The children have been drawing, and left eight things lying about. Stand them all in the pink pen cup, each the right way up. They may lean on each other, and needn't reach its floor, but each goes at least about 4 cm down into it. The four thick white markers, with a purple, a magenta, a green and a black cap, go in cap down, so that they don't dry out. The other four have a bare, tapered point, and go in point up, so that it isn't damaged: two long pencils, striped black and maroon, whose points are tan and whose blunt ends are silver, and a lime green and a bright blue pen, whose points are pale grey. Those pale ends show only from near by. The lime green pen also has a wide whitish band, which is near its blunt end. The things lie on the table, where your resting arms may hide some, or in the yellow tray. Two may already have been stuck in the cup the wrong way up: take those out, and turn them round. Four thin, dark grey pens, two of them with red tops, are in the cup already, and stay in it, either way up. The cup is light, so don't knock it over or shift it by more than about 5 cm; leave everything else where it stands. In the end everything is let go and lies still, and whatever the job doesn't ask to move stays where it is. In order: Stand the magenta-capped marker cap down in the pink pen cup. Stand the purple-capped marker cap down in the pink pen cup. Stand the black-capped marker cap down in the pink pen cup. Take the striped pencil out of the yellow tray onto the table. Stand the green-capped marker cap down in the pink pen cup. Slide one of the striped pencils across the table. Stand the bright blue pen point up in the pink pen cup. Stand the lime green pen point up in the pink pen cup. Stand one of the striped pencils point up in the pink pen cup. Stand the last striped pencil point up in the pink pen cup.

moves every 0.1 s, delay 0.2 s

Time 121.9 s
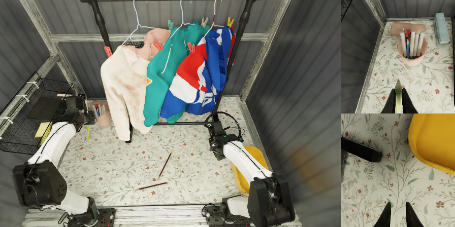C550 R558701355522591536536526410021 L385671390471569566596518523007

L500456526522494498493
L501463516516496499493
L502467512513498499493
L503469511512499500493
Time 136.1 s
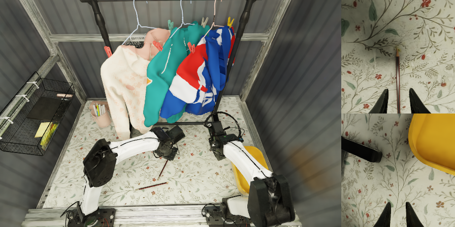C550 R558701355522591536536526410021 L492710351507598518590501457028

L501518505
L500524506500498500500
L498528506
L498523504
L499519503
L499516502
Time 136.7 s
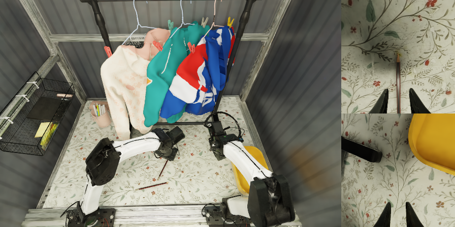C550 R558701355522591536536526410021 L492714353507598517591501458028

L499516500
L497518499
L497516499
L497515499
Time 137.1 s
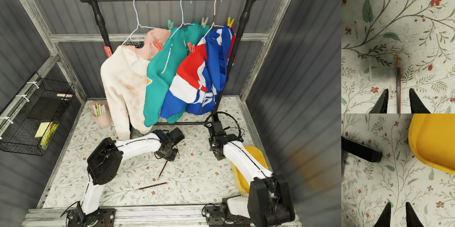C550 R558701355522591536536526410021 L492717353508598518591500458028

L498515499
L497514499
L497512499
L497510499
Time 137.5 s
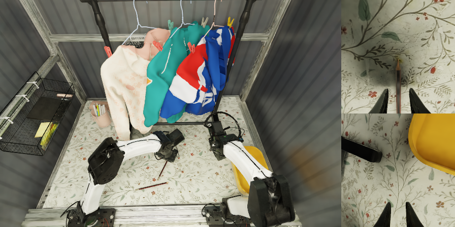C550 R558701355522591536536526410021 L492720353508598518591500458028

L497508499
L497508499
L497508499
L497507499
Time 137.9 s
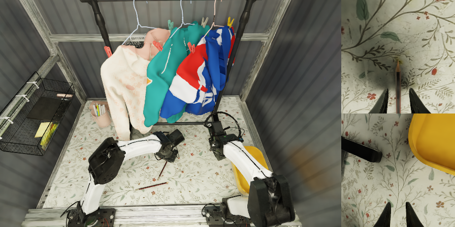C550 R558701355522591536536526410021 L492720353508598518591500458028

L497505499
L498502500
L498502500
L498502500500499500472
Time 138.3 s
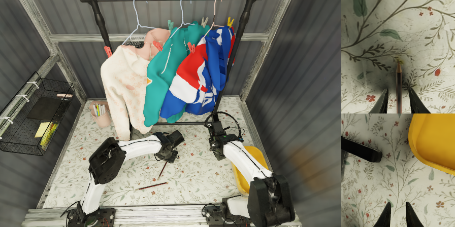C550 R558701355522591536536526410021 L492722353508598518591501458028

L498502500500499500472
L497502499500499501490
L497502499500499501492
L496502499500499501492
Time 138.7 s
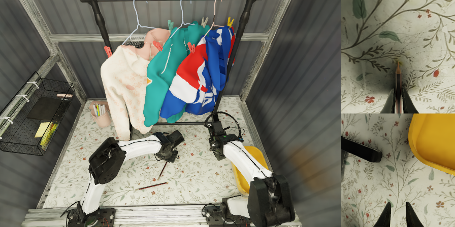C550 R558701355522591536536526410021 L492722353509598518591500458008

L497502499500499501492
L498494499
L499485500500500501492
L494466494
L491447489502499501492
L482432478507498500492
L477419470511498498492
L481435476510498498492
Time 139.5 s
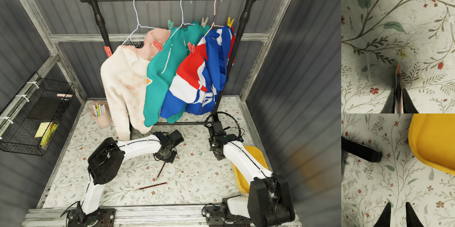C550 R558701355522591536536526410021 L489719351505599516591502459009

L475442475509497500492
L467449477509495501492
L455444475510494502492
L450432478512494499492
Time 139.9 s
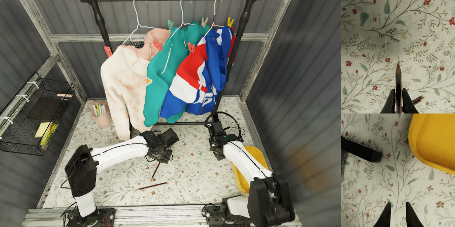C550 R558701355522591536536526410021 L484700344508596526592503460009

L449428484514494498492
L445433486513494499492
L441440489513493500492
L438443491512493501492
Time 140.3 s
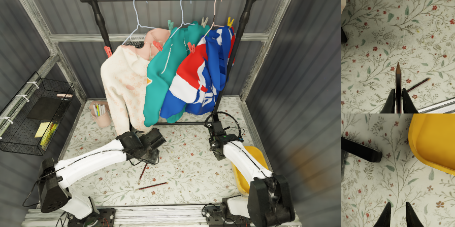C550 R558701355522591536536526410021 L470681338508593536594506465009

L434445497513491500492
L433445500514491500492
L441451505514493500492
L449457509513494501492
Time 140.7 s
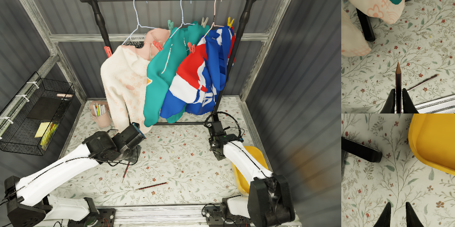C550 R558701355522591536536526410021 L453666337506588547596507474009

L455463511513495501492
L468471508510498501492
L470472512511498500492
L469472517513497499492
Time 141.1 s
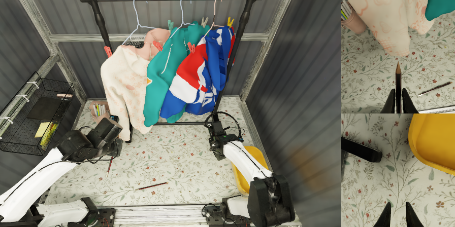C550 R558701355522591536536526410021 L436657340500583556598510485009

L465471522515496498492
L476474517513499498492
L480478520513500498492
L481480525514500499492
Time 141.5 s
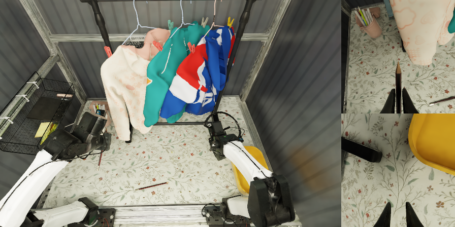C550 R558701355522591536536526410021 L424653346494579562599513494009

L475481531516498498492
L483479525515500498492
L487478529517501498492
L489477534519502498492
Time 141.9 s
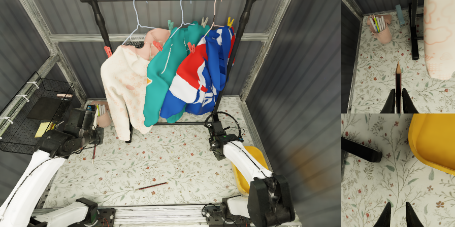C550 R558701355522591536536526410021 L415652353489574566599514501009

L484479541520500499492
L490478534518501499492
L492478538519501499492
L491479541520501499492
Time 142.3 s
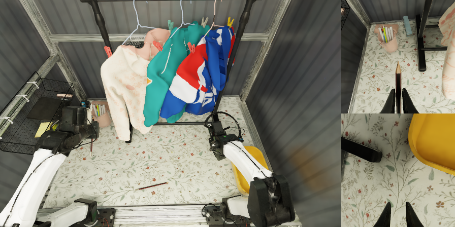C550 R558701355522591536536526410021 L408653362486568572599513506009

L487480546522500499492
L492479536519501500492
L493476537521501500492
L492473540523501500492
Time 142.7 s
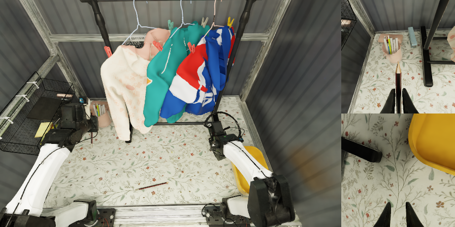C550 R558701355522591536536526410021 L403655372484561578599512511009

L488475542523500500492
L487478545523499500492
L489475544524500501492
L491472540524500501492
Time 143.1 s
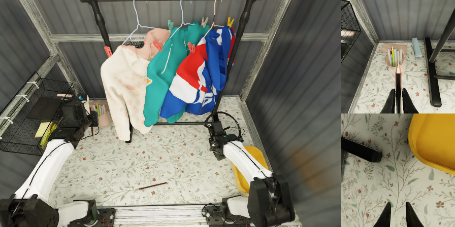C550 R558701355522591536536526410021 L398657383481551584598511515008

L495469530521501501492
L496468525520501501492
L497468521519501501492
L497473520517501501492
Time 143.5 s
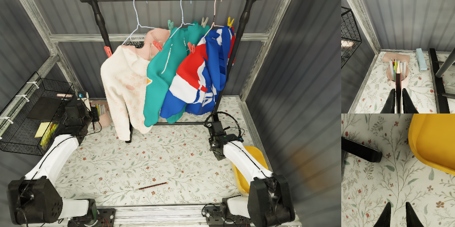C550 R558701355522591536536526410021 L394658393479541589598509519008

L497476517515501501492
L498476515514502501492
L499475513513502501492
L500476512513502501492
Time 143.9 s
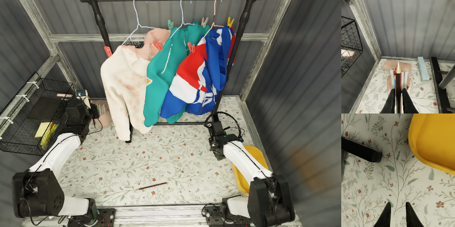C550 R558701355522591536536526410021 L392658398478534592598508521008

L500477511512502501492
L500478511512501501492
L501478508510501501492
L502477506509502501492
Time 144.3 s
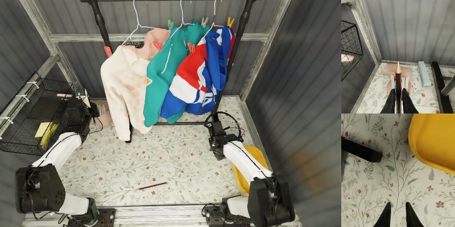C550 R558701355522591536536526410021 L391658401477529593597507521009

L503477503508502501492
L503478502508502501492
L503478502508502501492
L503479502507502501492
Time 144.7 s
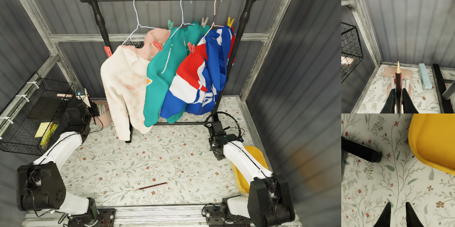C550 R558701355522591536536526410021 L390658403477527594597507522009

L503481501506502501492
L502484501505501501492
L501486500504501500492
L501488500503500500492
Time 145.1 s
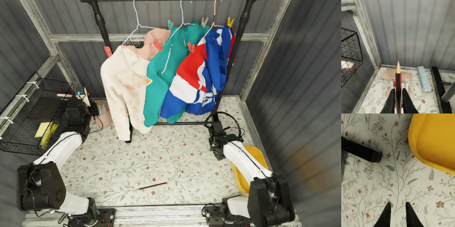C550 R558701355522591536536526410021 L391655403478524595598506521009

L501490499
L500491499
L500492499
L500494500
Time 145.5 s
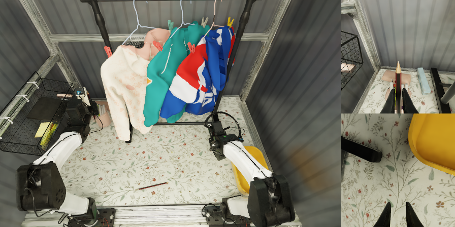C550 R558701355522591536536526410021 L391654403479522595598506520009

L500497500
hold
hold
hold
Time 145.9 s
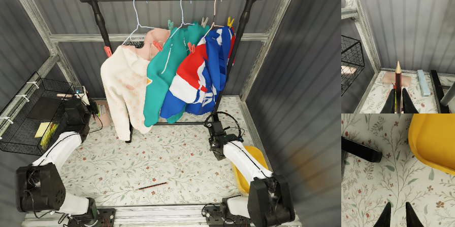C550 R558701355522591536536526410021 L391652403479521596598506520009

L499500510501500500492
L498498519502500500492
L496499534503500501492
L494506544503500501492
L493512545502500501492
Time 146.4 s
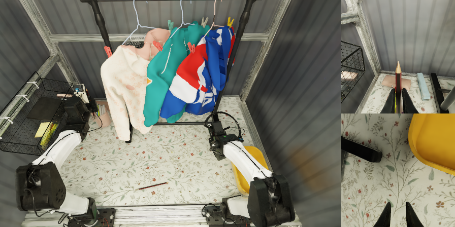C550 R558701355522591536536526410021 L391649406479517596598506521009

L491515545502500501492
L490513545503500502492
L491512538503500502492
L492525527502500502492
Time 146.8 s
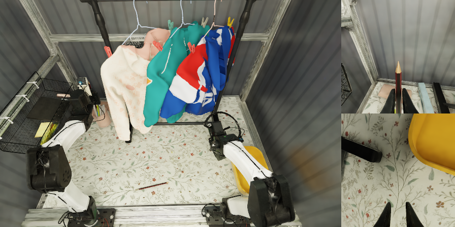C550 R558701355522591536536526410021 L389650420478514597598505521009

L494536519
L495545509
L496553502
L497559494
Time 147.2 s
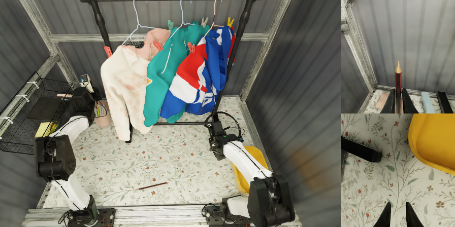C550 R558701355522591536535526410021 L388652428478509597597505522009

L497558492
L497555492
L498550492
L498544493
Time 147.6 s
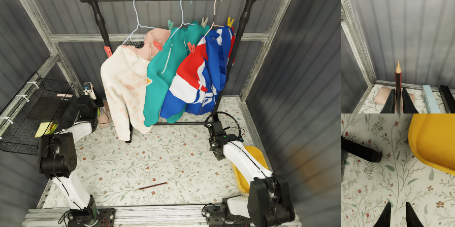C550 R558701355522591536535526410021 L388664426478509597597506522009

L498539494
L498536495
L497535495
L497536495497501500492
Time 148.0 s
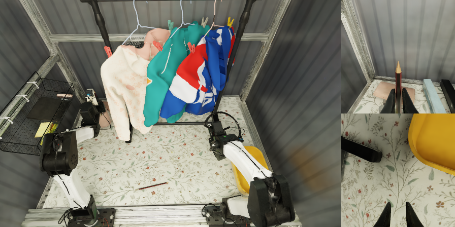C550 R558701355522591536535526410021 L388671424478508597597505522009

L497534495496501500492
L498534495496500500492
L499534495495500500492
L499535495495500500492
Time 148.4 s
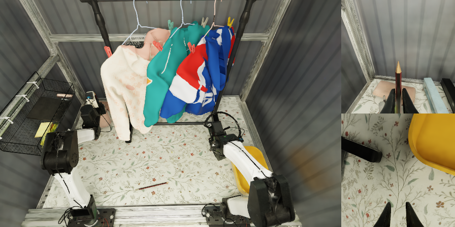C550 R558701355522591536535526410021 L387674423478506597597505522009

L499536495494500500492
L499534495494500500492
L499531496494500500492
L499529496495500500492
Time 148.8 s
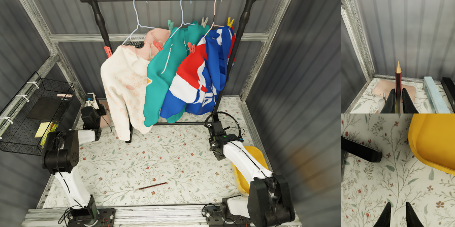C550 R558701355522591536535526410021 L387676423478506597597505522009

L499529497494500500492
L499530497494500500492
L499531497493500500492
L499527497494500500492
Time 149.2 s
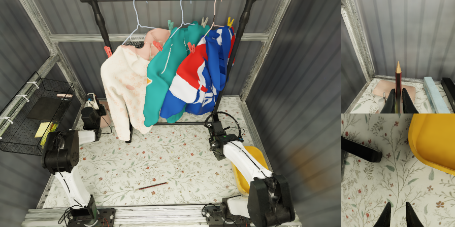C550 R558701355522591536535526410021 L387676423478505597597505522009

L499523497494500500492
L499522498494500500492
L499522498493500500492
L499522499493500499492
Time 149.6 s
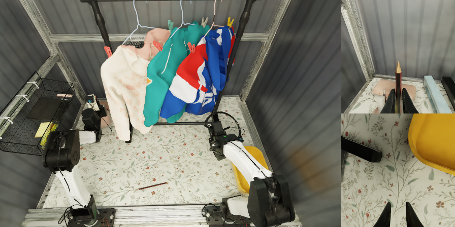C550 R558701355522591536535526410021 L387678422478504598597505522009

L499522499492500499492
L499521499492500499492
L499511499492500499492
L499501499492500499492
L499501497493500499492
L499503494494500499492
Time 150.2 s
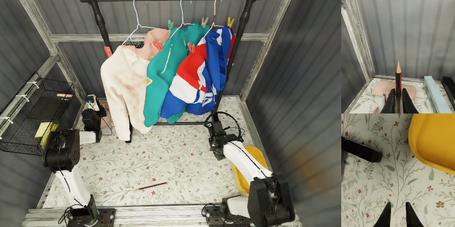C550 R558701355522591536535526410021 L387678422478503598598506521009

L500491495
L501479499507500501492
L501475501509500501492
L501476502509500501492
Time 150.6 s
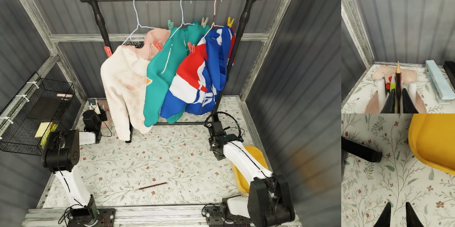C550 R558701355522591536535526410021 L387688420478518596598507521009

L501478502509500501492
L501478502510500501492
L501476502510500501492
L501473503510500501492
